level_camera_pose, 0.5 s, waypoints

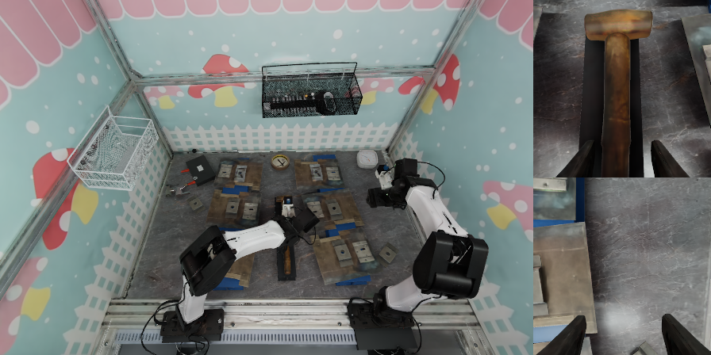R 404 767 469, -2 92 40, 100 0 5, 67. L 60 831 401, 1 81 59, 100 -1 0, 51. Camera 906, -2 80 61, 100 2 0
R601692367498592540600500505067 L515708350501581559600499500051

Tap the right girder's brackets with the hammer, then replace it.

L508696351505581559600494499052
